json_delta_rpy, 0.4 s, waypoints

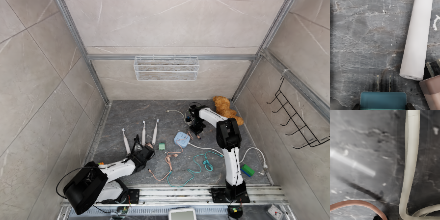R 390 -179 14, -11 -8 -99, 54 -84 1, 4. L 251 226 28, 68 20 -71, 28 -96 -1, 41. Camera -121 67 886, 65 -1 -76, -1 -100 1

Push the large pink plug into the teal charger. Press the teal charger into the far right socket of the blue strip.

{"right": {"position": {"x": -81.1, "y": -99.7, "z": 65.3}, "rotation": {"roll": -4.6, "pitch": -11.9, "yaw": 22.5}, "grip": 0.00}, "left": {"position": {"x": 17.0, "y": -128.8, "z": 62.8}, "rotation": {"roll": -13.9, "pitch": 5.2, "yaw": -24.5}, "grip": 0.00}}
